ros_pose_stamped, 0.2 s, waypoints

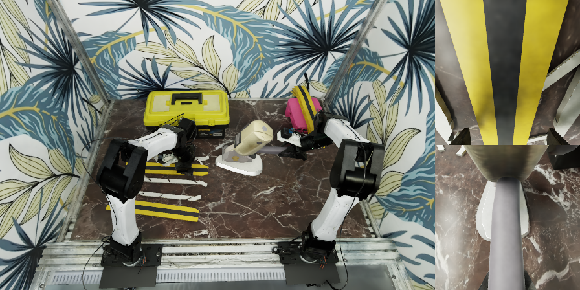R 353 -248 109, 8 73 -67, 99 -11 0, 25. L 335 116 25, 1 -22 -97, 100 -7 3, 66. Camera -140 24 891, 56 -2 -83, -2 -100 1
right_pose: {position: {x: 0.3526, y: -0.2476, z: 0.1086}, orientation: {x: -0.681, y: -0.611, z: -0.301, w: 0.269}}
right_gripper: {position: 0.0250}
left_pose: {position: {x: 0.3349, y: 0.1157, z: 0.0249}, orientation: {x: 0.728, y: 0.677, z: -0.074, w: 0.086}}
left_gripper: {position: 0.0665}

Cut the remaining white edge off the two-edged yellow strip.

right_pose: {position: {x: 0.3440, y: -0.2400, z: 0.1066}, orientation: {x: -0.679, y: -0.605, z: -0.292, w: 0.297}}
right_gripper: {position: 0.0000}
left_pose: {position: {x: 0.3322, y: 0.1152, z: 0.0109}, orientation: {x: 0.727, y: 0.678, z: -0.079, w: 0.075}}
left_gripper: {position: 0.0664}
